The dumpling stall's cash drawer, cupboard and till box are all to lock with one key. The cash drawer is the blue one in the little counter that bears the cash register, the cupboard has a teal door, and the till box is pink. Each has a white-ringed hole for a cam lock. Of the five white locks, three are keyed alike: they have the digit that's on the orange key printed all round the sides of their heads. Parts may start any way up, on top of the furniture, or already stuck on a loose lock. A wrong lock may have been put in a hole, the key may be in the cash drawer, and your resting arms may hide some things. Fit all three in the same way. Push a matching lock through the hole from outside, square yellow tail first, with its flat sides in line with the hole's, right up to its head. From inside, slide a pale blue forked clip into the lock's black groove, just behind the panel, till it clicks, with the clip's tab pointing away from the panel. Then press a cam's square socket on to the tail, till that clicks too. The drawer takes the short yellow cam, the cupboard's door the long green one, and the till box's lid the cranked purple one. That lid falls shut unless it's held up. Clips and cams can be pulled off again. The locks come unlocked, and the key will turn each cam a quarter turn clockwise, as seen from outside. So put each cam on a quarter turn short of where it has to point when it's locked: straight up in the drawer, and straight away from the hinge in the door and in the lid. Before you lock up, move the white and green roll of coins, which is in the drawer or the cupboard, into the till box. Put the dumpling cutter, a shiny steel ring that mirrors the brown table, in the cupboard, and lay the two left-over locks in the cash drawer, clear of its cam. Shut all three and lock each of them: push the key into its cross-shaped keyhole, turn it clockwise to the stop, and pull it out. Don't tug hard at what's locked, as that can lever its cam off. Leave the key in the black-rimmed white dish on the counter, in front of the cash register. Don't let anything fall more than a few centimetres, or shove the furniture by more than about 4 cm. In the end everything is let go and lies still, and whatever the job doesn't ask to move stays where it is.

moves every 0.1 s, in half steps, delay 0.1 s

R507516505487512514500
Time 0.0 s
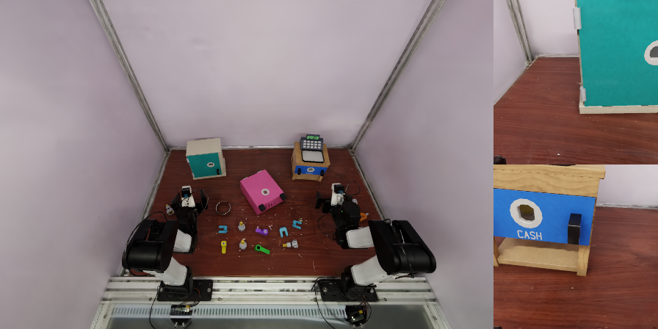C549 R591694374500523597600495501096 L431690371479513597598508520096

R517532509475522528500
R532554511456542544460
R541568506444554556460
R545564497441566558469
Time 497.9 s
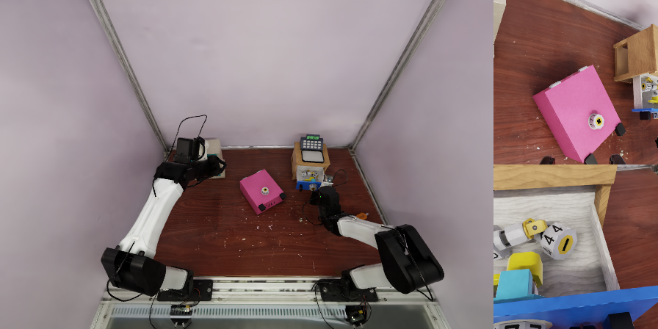C549 R583693380519544588598500479000 L472647373545564561583445496035

R500490583502494499500
R500490579502494499500
R499494570502494499500
R499494558502494499500
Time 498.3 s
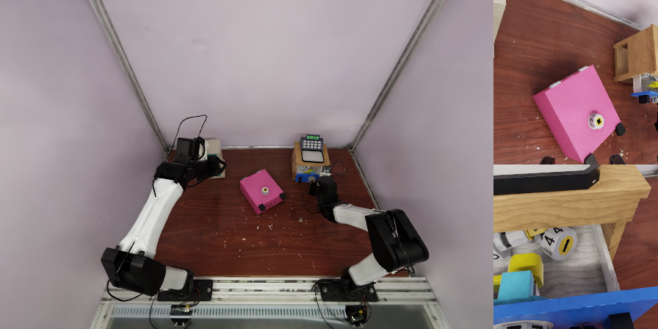C549 R583692391519544588598500479000 L472647373545564561583445496035

R499496549501494497500
R500496544501494497500
R498498540
R501500537
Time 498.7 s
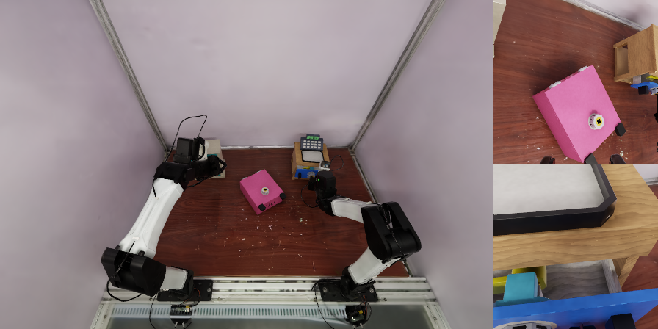C549 R584692397519543588598501479000 L472647373545564561583445496035

R500500528
R500500528
R500500528
R500500532501496497500
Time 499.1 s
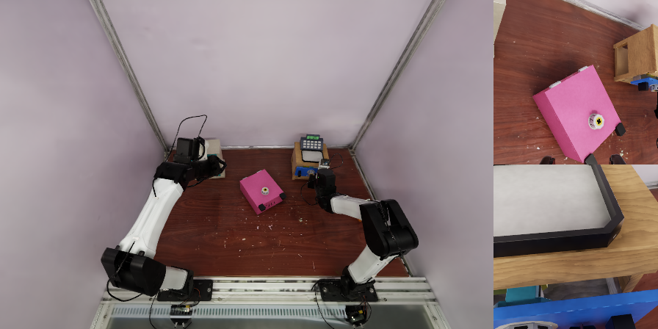C549 R584691399518543589598501479000 L472647373545564561583445496035

R501502530
R501502522
R501502518
R500502516
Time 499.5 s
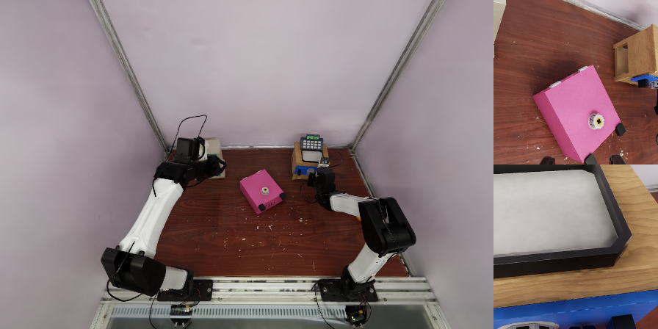C549 R584691400519542589598501479000 L472647373545564561583445496035

R500502516
R500502516
R501502513
R500502507
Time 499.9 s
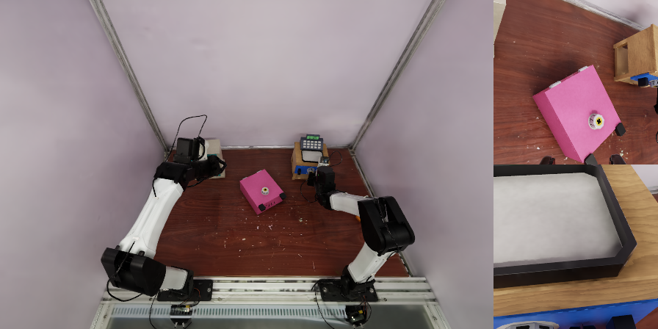C549 R584691402518542589598500480000 L472647373545564561583445496035

R500502504
R500502504
R502504483498502501500
R504506463498504504500
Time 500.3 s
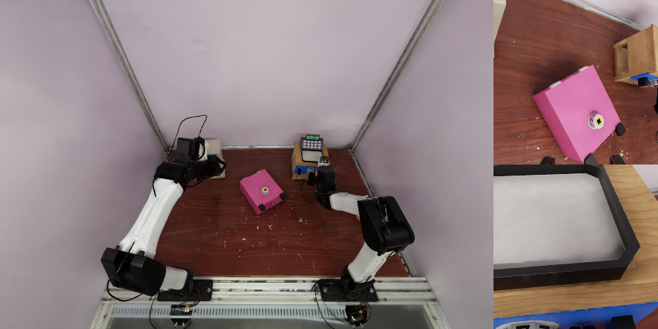C549 R584691402518542589598499480000 L472647373545564561583445496035

R521520428491518508500
R537530397483530515500
R562528380477550520500
R578534371472562523500
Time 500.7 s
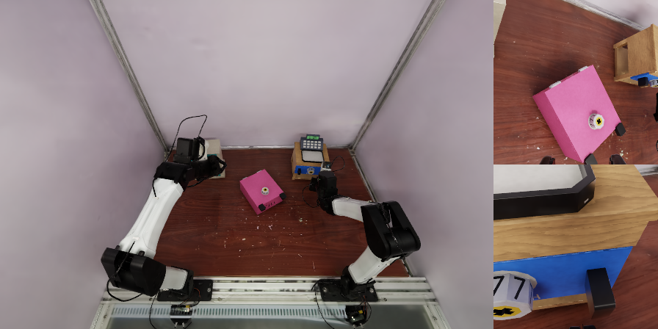C549 R588694392524548584596502472000 L472647373545564561583445496035

R593540358468572521500
R605548342466578517500
R610548332467582510540
R612542326469584506540
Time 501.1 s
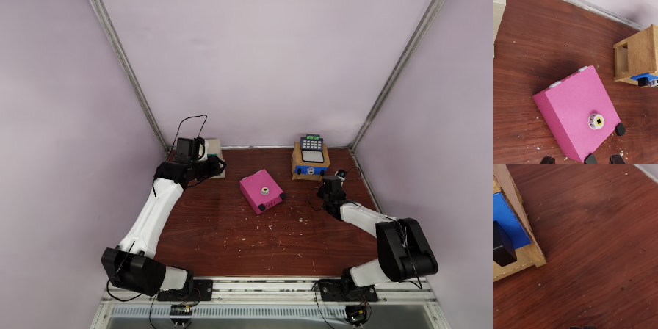C549 R600696375542560568582508443016 L472647373545564561583445496035

R603534331473582502540
R597528333476580498519
R579520354482568497511
R566516371486560496500
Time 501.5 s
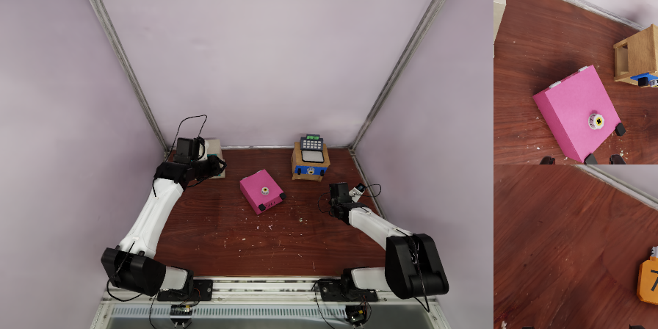C549 R613699357559567545556505417058 L472647373545564561583445496035

R549518409489542497500
R536524442492526498500
R527532463488514500500
R523542475484506500500
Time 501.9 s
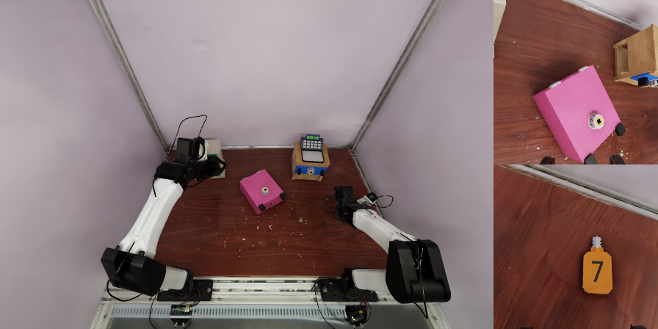C549 R618700350564568535544506410058 L472647373545564561583445496035

R513536479486502499500
R504526479488500500500
R500514477490500499500
R502512476490500499500
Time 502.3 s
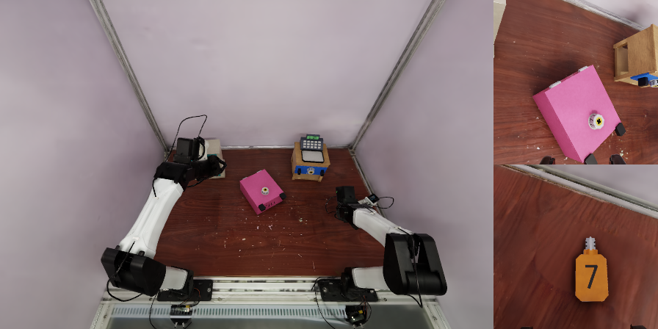C549 R620703351564570533542504409058 L472647373545564561583445496035

R502512476489500497500
R504512475489500497500
R502512476491502496500
R502508480492502498500
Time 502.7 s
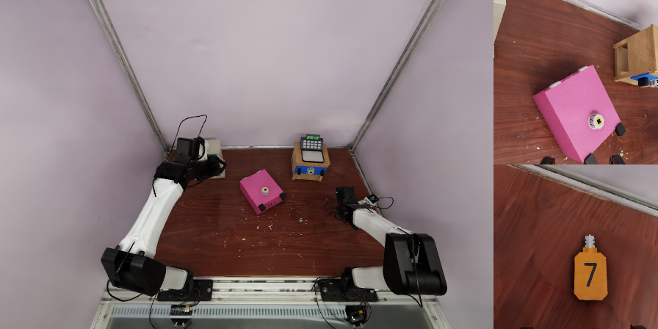C549 R620705349563571531542502409058 L472647373545564561583445496035

R503502485
R504498491
R502496496
R503496498
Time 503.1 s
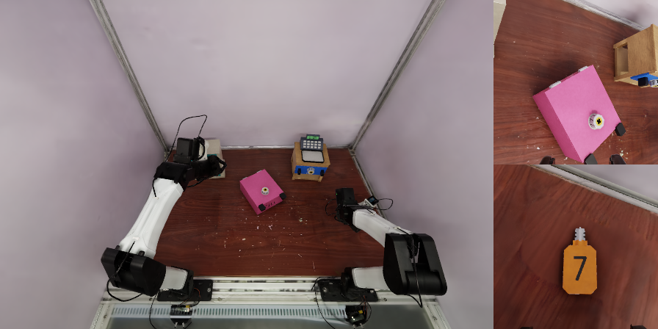C549 R620705347563572529542499409058 L472647373545564561583445496035

R503496501
R503496501
R501496502
hold
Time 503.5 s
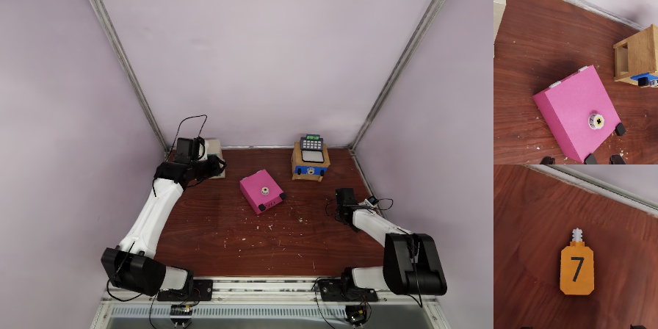C549 R620705347564571529542499409058 L472647373545564561583445496035

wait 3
R509508516504498500500
R520516530509496499500
R531526533509496499500
R531536533504496500500
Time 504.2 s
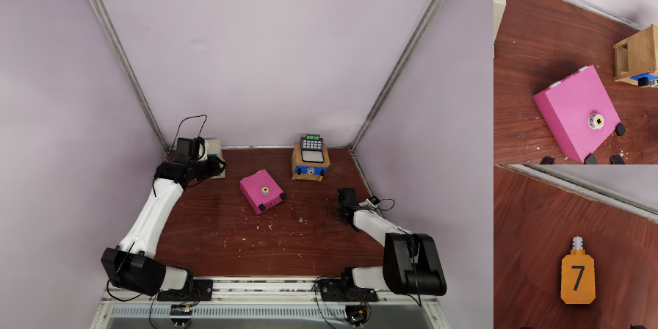C549 R624706349566569530540501408058 L472647373545564561583445496035

R521532532503494501500
R513530530502492503500
R509526523500492504500
R507528517499494505500
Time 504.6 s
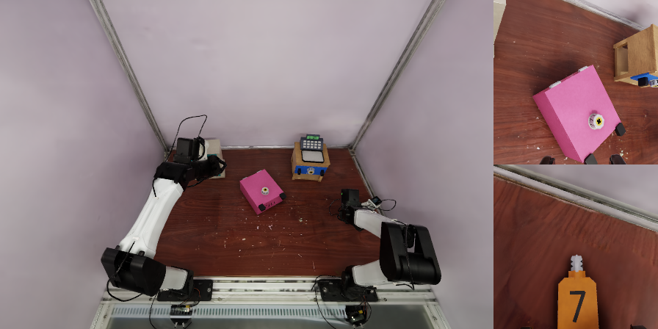C549 R627709351567568529539501408058 L472647373545564561583445496035

R505528513499494505500
R504528511499494505500
R502524511499494505500
R502524511497494506500
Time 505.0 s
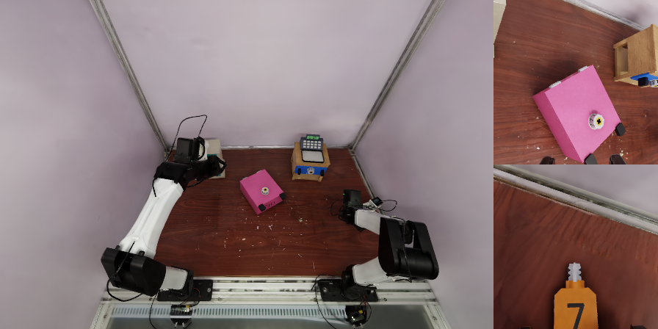C549 R630712351567568529539501408058 L472647373545564561583445496035

R502526511496494505500
R501524509496494505500
R499520510499494505500
R496516509499494505500
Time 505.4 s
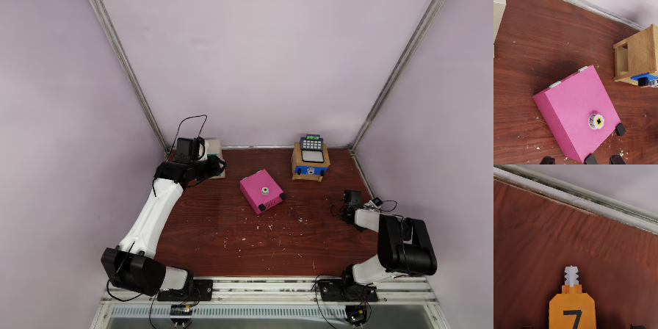C549 R631713351567569528538500408058 L472647373545564561583445496035

R494516510499494505500
R493516508499492505500
R493516508499492505500
R494512506499494505500
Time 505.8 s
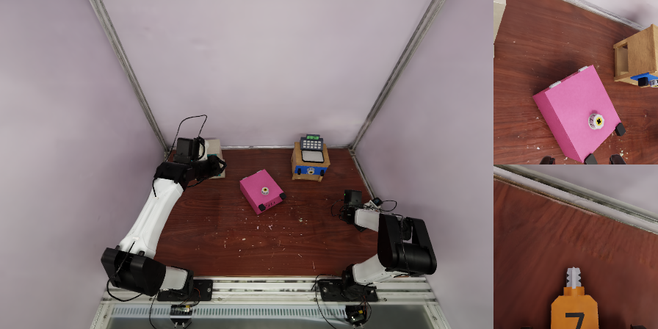C549 R630714352566569529540500408058 L472647373545564561583445496035

R496508505
R498504504
hold
hold
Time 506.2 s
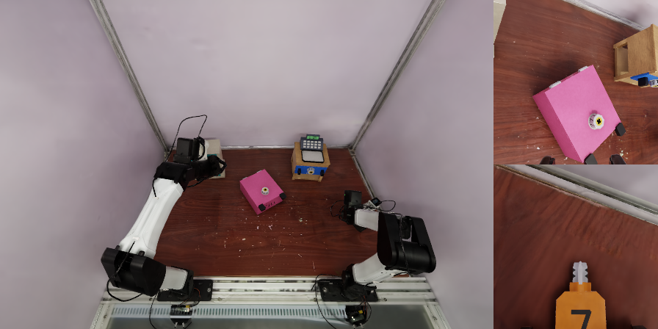C549 R630715352564571529541500409058 L472647373545564561583445496035

hold
R502498499499502498460
R502498499499502498460
R502498499499502498461
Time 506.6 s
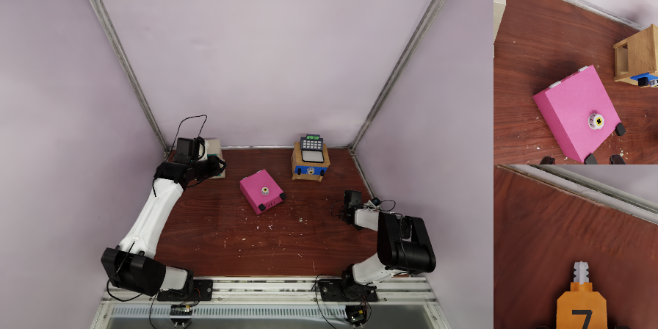C549 R630715352564571529541500409034 L472647373545564561583445496035

R502498499499502498472
R502498499499500498472
R502498499499500498472
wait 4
R498466501498500497490
R495436503496498493490
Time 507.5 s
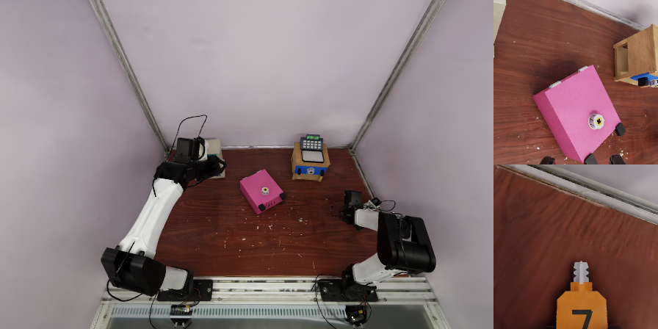C549 R630715352564571528541499409030 L472647373545564561583445496035

R496430505494496490490
R493438504491492489490
R475456508477476481490
R456466516466462473490
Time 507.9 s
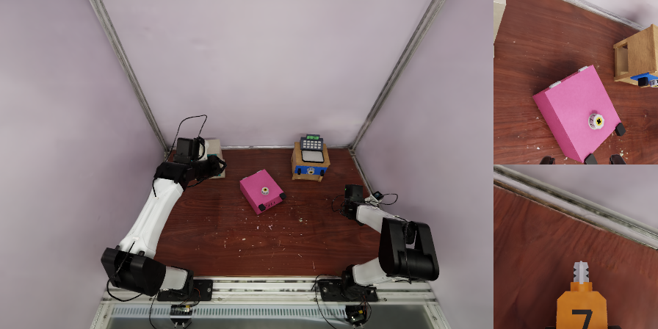C549 R629706354567569528544493410029 L472647373545564561583445496035

R425458539461444465490
R408454553459434461490
R389454560460428459490
R382456559460428456490
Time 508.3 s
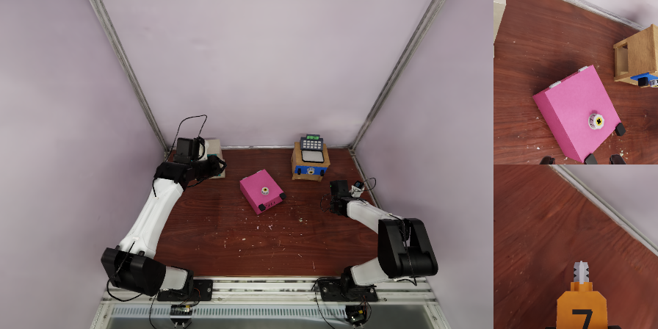C549 R614700362567563539568470433029 L472647373545564561583445496035

R376454554466430453490
R373452553470434453490
R378450548474440451490
R380450544478444450490
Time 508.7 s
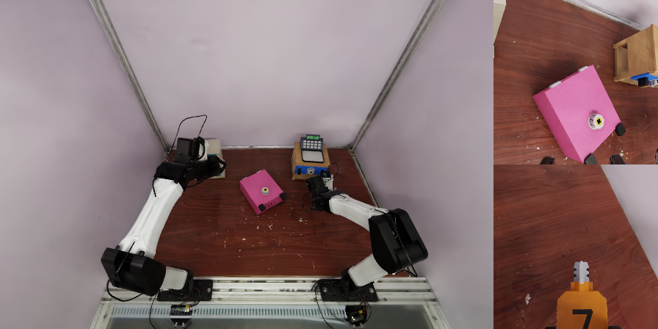C549 R591694372562556555578446468029 L472647373545564561583445496035

R397456534483454454490
R414464527487462457490
R444478528490474471490
R464492533494484482490
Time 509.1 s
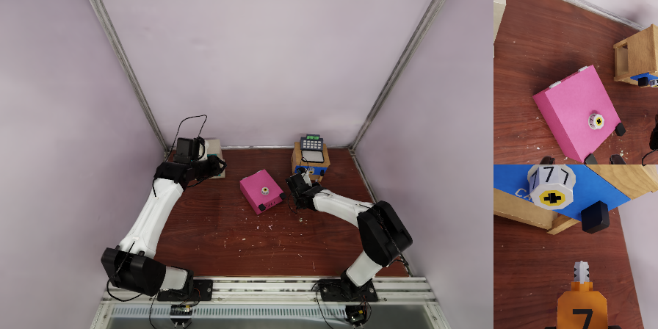C549 R575689378558549565570429491030 L472647373545564561583445496035

R489504537498492497490
R501512541501498506490
R502508531503500510490
R497502523503500510490
